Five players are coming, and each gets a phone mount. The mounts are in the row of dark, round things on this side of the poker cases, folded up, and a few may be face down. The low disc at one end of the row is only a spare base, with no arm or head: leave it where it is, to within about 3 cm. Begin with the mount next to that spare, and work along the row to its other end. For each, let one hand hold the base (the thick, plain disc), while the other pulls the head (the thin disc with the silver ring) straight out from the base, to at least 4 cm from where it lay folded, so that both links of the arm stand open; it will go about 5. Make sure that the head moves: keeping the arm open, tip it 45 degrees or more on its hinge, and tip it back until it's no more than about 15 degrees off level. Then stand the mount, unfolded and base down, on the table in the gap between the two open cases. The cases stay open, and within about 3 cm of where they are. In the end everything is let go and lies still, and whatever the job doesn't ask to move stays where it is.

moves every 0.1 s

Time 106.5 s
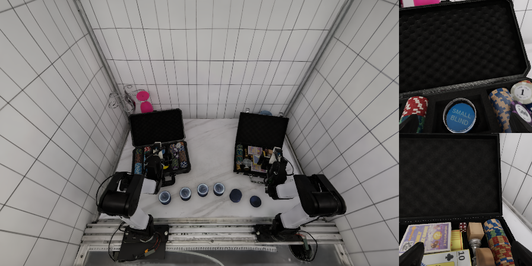C550 R605695372529521593596497471093 L445692378491526596599508507093

R496499497496498499500 L504497497499503497500
R493499494493496498500 L507494494497505494500
R484495486487492497500 L516485486495510489500
R476494480481488495500 L524479480493514484500
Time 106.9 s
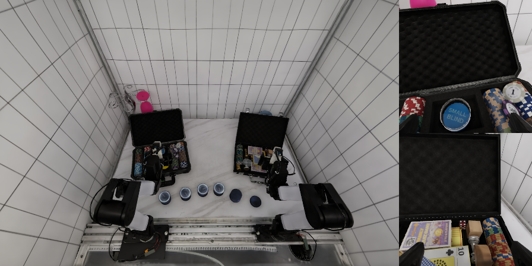C550 R603691369527524593596494473093 L447688376497526596600503502093

R479501484482489496500 L521488483492512486500
R478508481478489495500 L524493482489513486500
R477518477473489495500 L526496481486514485500
R477514477476489495500 L524491483489512487500
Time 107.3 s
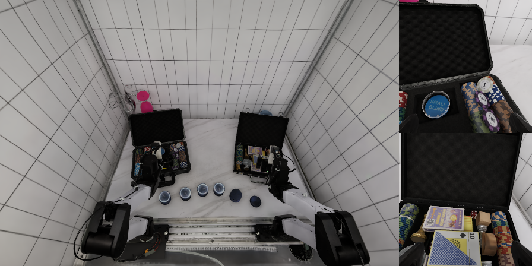C550 R596689365518537591598488486093 L453683370513532594599489490093

R477506476478489495500 L527481482491514485500
R476509472475488494500 L530482479489515483500
R480510475478490495500 L526487482490513486500
R479508473478490495500 L529484479490514484500
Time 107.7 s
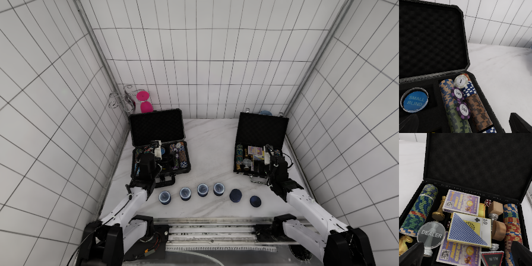C550 R588688359510552585598483499093 L459677365528536589595475480093

R477509469476489494500 L532484476489516483500
R481507474481491495500 L527486480491514486500
R481505472481490495500 L530482478492515484500
R480508469478490494500 L533482476491517482500
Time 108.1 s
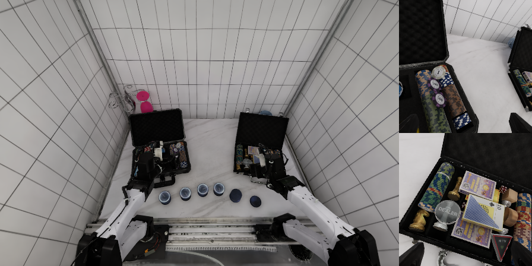C550 R581689353504567574597479514093 L466675359544538581587460472093

R473506466476487494500 L538479471490519480500
R471506464474486493500 L541474470491520478500
R473511461473487493500 L541473468491520478500
R475514459472487493500 L540475468490520477500
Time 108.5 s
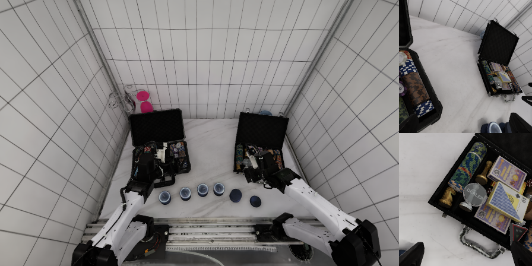C550 R571689346498579561592478532093 L475671352561535571574444464093

R476516458472488493500 L539477468490520477500
R476517458472488493500 L539478468490521477500
R475518458472488493500 L539480467491521477500
R476518460473489494500 L537484467492520478500
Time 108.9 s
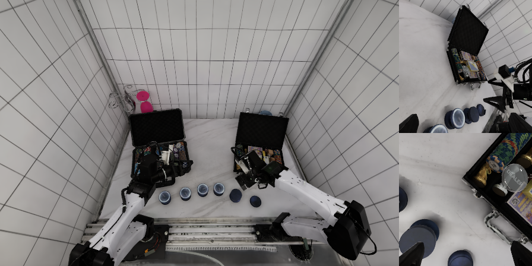C550 R560695335496593535584484552093 L488667342582526552550424459093

R485512469480493495500 L527488475494515483500
R488510472482494496500 L523485479495513485500
R489508474484494496500 L520483483497511485500
R488508476484493496500 L520486482497511486500
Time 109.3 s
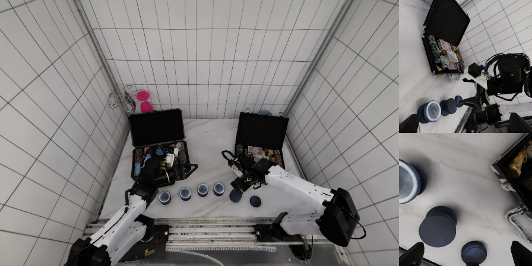C550 R555699329498598520578489561093 L495666336590517540534415460093

R490507478486494497500 L517490484497510488500
R494506481488496497500 L514488487498509489500
R496506483489496497500 L512487489499508490500
R497506485490496497500 L511488490499508491500
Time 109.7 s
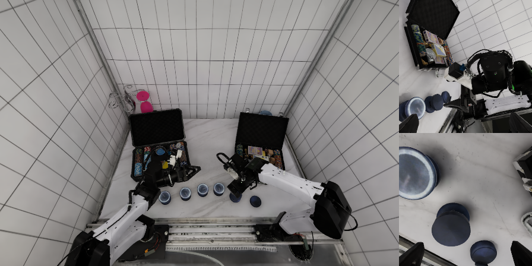C550 R552702326498599512576493565093 L499665333594511533524411462093

R498506487491496497500 L510489490500508492500
R498505487491496497500 L509490490500507492500
R498504488492496497500 L509491490500507492500
R499503489493496498500 L507491491500506493500
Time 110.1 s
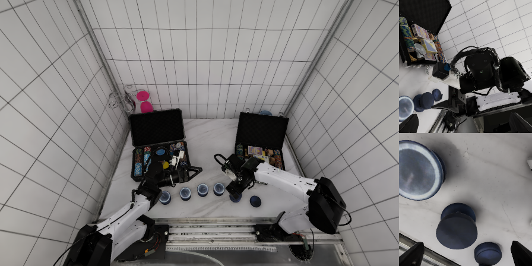C550 R550704324499600507574496567093 L501664331596506528516408463093

R501502490494497498500 L506491493500505494500
R502501491495498498500 L504491494501504496500
R503500491496498498500 L503493495502503497500
R503500492496498498500 L502495495501503498500
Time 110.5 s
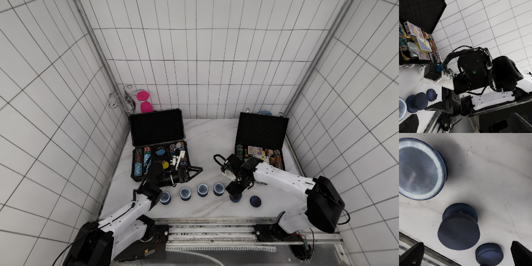C550 R550705324499600505573497568093 L503662330597502525512408463093

R503499492496498498500 L502497496501502499500
R503499492496498498500 L502498496
R503500492496499498500 L502498497
R502499494497499498500 L501498498
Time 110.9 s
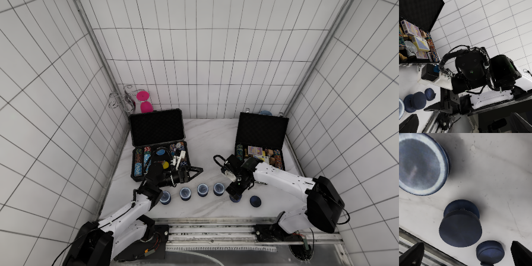C550 R550705322500600502572498569093 L503662329597502524511408463093

R501499497
hold
hold
hold
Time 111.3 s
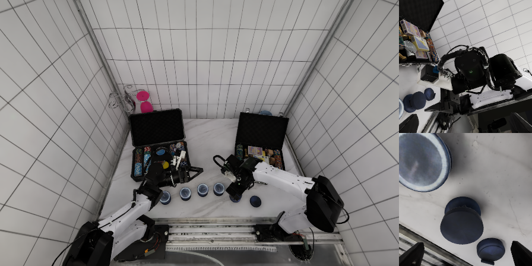C550 R551705321501600501572498569093 L503662329597501524510408463093

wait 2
R499507498
R498514495
R498524495
R499532495
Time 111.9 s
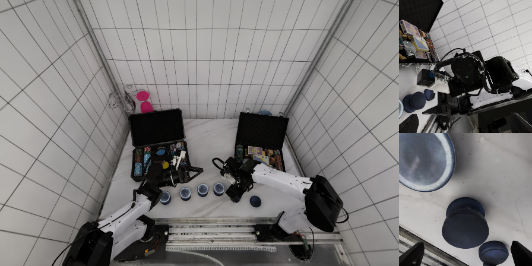C550 R550708320502600500571498571093 L503662329597501524510408463093

R499529499
R497522502502502502500
R496512504503502503500
R497508503502502502500
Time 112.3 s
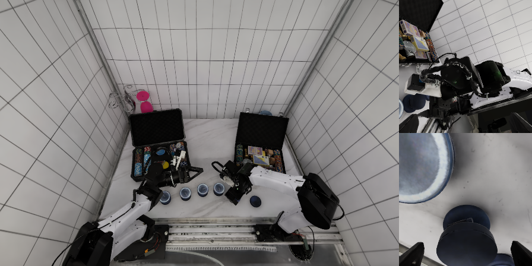C550 R550714320502600501571498571093 L503662329597501524510408463093

R499505501502502502500
R500505499
R501505499
R501504499
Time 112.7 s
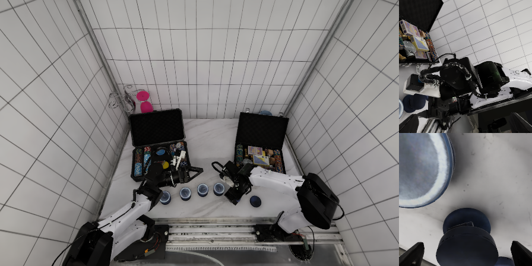C550 R550715320501600501571498570093 L503662329597501524510408463093

R500502500500502500460
R500500500501501500460
R500500500501501500460
R500500500500500500460
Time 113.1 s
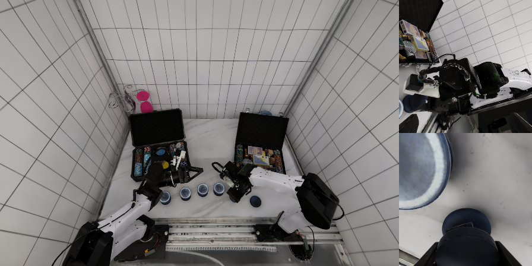C550 R550715320501600501572498569057 L503662329597501524510408463093

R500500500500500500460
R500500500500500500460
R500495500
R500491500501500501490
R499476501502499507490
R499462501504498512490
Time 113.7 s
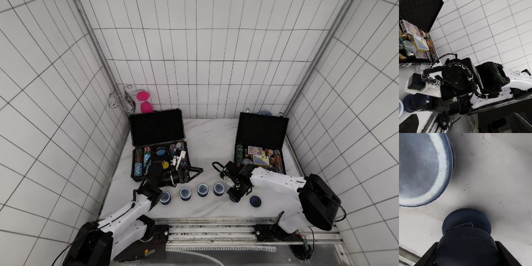C550 R550713319498600503572499569057 L503662329597501524510408463093

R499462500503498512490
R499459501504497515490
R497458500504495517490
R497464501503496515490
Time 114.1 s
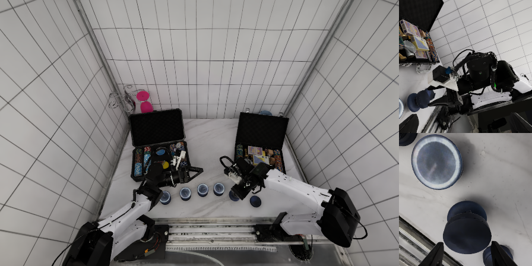C550 R549701320483598509571506570035 L503662329597501524510408463093

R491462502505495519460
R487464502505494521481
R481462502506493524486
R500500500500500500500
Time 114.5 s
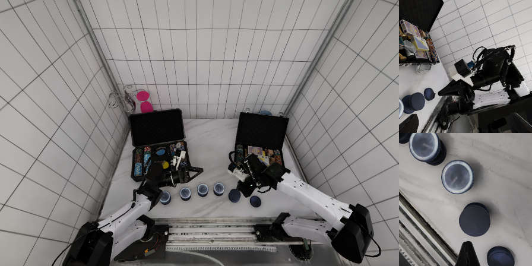C550 R548693320467594512568515572000 L503662329597501524510408463093

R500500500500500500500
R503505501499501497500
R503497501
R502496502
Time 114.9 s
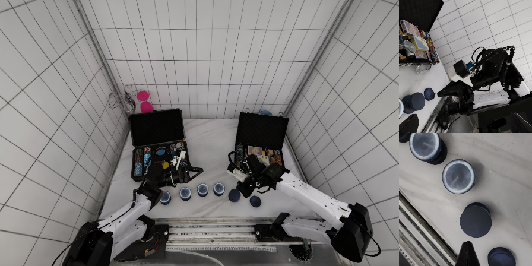C550 R547693319467594511568515572000 L503662329597501524510408463093

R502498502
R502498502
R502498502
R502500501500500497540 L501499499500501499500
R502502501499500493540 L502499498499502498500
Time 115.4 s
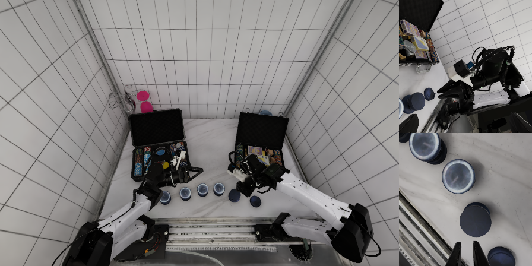C550 R548693319468594511568515572026 L503662329597501524510408463093

R502506502497500487540 L506497495498503496500
R502508503496500482540 L508495493498505495500
R502512504495500480540 L509495491497506494500
R505513503496501481527 L508495492497505494500
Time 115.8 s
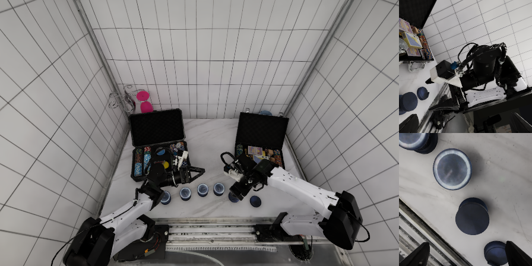C550 R547697320482598506568508572084 L506660327598498519505407464093

R506513502497501483511 L507496492497504494500
R506510502498501487500 L505497493498504495500
R504508502499501490500 L503500495497503496500
R503507502500501492500 L502501496497502497500
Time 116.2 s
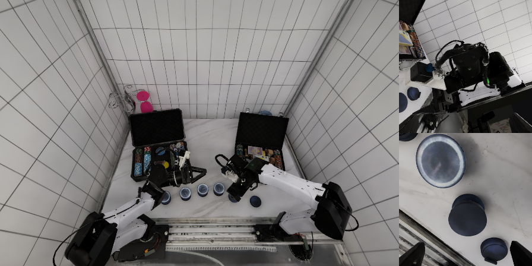C550 R549700320492600503569503572091 L508658326598494516500407464093

R501507502500500492500 L502502495497502497500
R501507502499500493500 L502502495497502497500
R501505502499500495500 L501504496497502498500
R501503502500500497500 L501504497498502499500
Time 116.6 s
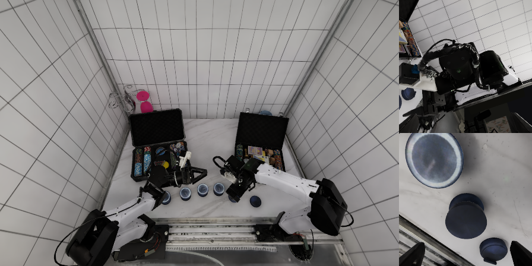C550 R549703320498600502569500572091 L509657325599491514496406465093

R500500502 L500504498
R500500502 L500505498
L499505498
L499505498
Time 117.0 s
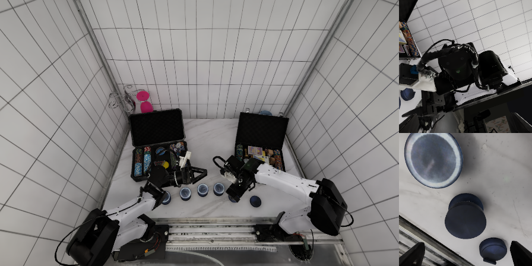C550 R549703320498600502569500572091 L509657325599491514496406465093

L499505498
L500504499
hold
hold
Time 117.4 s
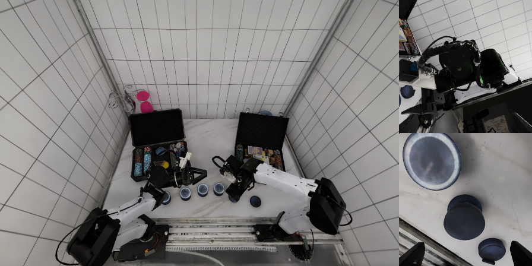C550 R549703320499600503569499572091 L509658324599491513496406467093

hold
hold
R499508498
R498516498
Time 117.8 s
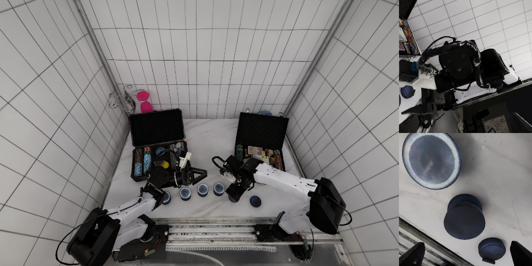C550 R549703320500600503569498572091 L509658324599491513496406467093

R498528498
R499538498
R499534500
R496525503
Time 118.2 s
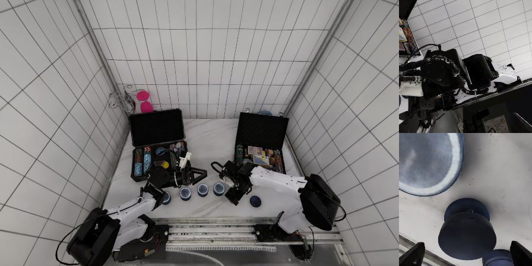C550 R550713318502600500569498572091 L509658324599491513496406467093

R495513505503500503500
R496508504502500502500
R498506501
R500505500
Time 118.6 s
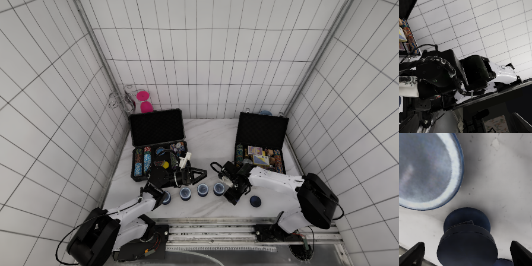C550 R548714320500600502569498572091 L509659324599491513496406467093

R501504499
R501504500
R501504499501500501460
R501503499500500500460
